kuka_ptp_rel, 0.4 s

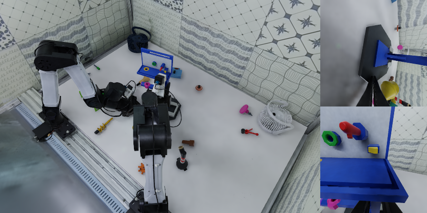R joints 45 110 43 67 27 -1, 397 -13 174, 95 32 0, 32 -95 0, 18. L joints -40 106 26 48 -3 -80, 314 55 20, 67 -51 -55, 32 -46 83, 0. Camera -112 -423 856, 46 40 -79, 66 -75 0

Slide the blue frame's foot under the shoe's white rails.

R: PTP_REL {A1 -1.99, A2 -0.80, A3 -1.25, A4 -0.03, A5 -0.53, A6 -1.00}
R: GRIP(0.0)
L: PTP_REL {A1 0.01, A2 -0.03, A3 -0.05, A4 0.02, A5 0.01, A6 0.00}
